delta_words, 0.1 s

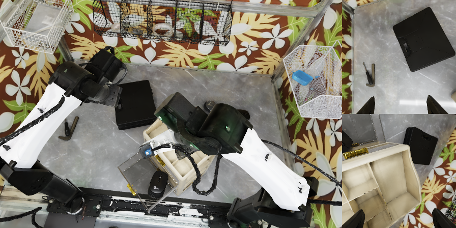R 22 543 268, -27 85 45, -40 -53 75, 80. L -209 583 426, -13 84 53, 96 23 -15, 66. Camera 887, 2 86 52, 100 -3 0

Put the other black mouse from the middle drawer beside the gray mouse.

R left 24 down 8 near 18 tipnear 1 ccw 1 tipleft 1 open 1 L right 0 open 1
